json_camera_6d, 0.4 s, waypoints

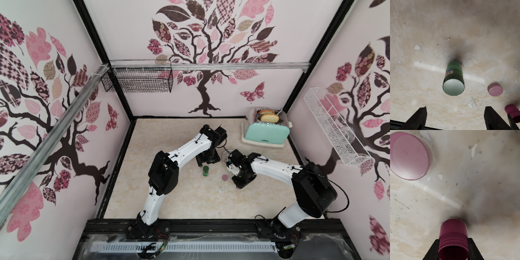R 247 296 860, 3 66 75, 83 -43 35, 29. L 64 181 845, 0 64 77, 96 -21 17, 64. Camera 885, -2 -65 -76
{"right": {"position": [0.247, 0.296, 0.860], "rotation": [-0.554, -0.614, 0.562, 0.832, -0.432, 0.347], "gripper": 0.029}, "left": {"position": [0.064, 0.181, 0.845], "rotation": [-0.274, -0.735, 0.620, 0.962, -0.213, 0.173], "gripper": 0.064}}

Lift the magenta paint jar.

{"right": {"position": [0.249, 0.252, 0.835], "rotation": [-0.293, -0.688, 0.664, 0.956, -0.195, 0.220], "gripper": 0.022}, "left": {"position": [0.079, 0.192, 0.838], "rotation": [-0.131, -0.927, 0.352, 0.990, -0.138, 0.006], "gripper": 0.064}}
